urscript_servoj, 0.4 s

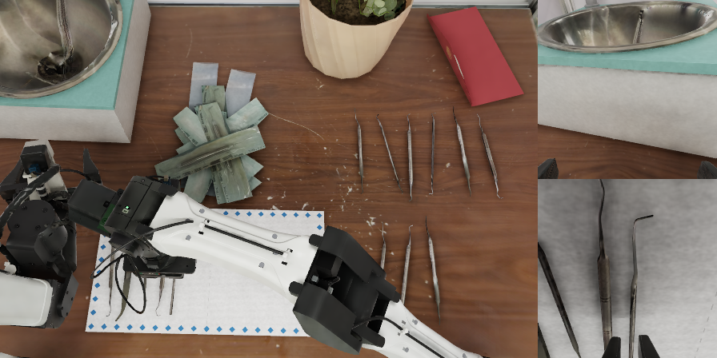R joints 66 144 132 -74 -1 68, 200 143 35, 0 1 -100, -3 -100 -1, 14. L joints -5 92 10 70 -18 2, 354 327 96, 95 22 -21, 20 -97 -10, 92. Camera -2 -1 850, 40 -1 -92, -1 -100 1
servoj([1.1479, 2.5159, 2.3009, -1.2934, -0.0088, 1.1880]) # right
rq_move(216) # right
servoj([-0.0939, 1.6066, 0.1688, 1.2286, -0.3087, 0.0292]) # left
rq_move(0) # left

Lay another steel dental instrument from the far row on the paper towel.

servoj([1.0375, 2.3390, 2.1065, -1.2919, -0.0090, 1.0718]) # right
rq_move(206) # right
